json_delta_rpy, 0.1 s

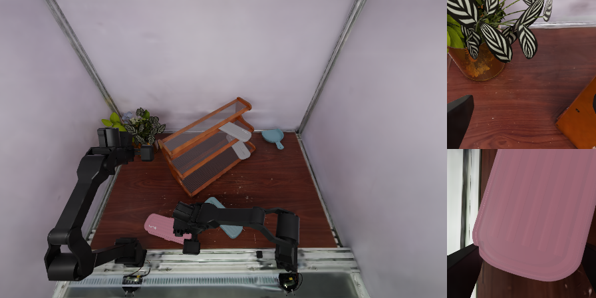R 91 90 63, -1 41 -91, 100 1 0, 65. L 355 306 297, 76 0 -65, -1 -100 -1, 86. Camera -118 -68 878, 63 2 -77, 1 -100 -1

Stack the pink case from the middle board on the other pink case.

{"right": {"position": {"x": 0.0, "y": -0.7, "z": -8.5}, "rotation": {"roll": 0.0, "pitch": 0.5, "yaw": -0.3}, "grip": 0.30}}
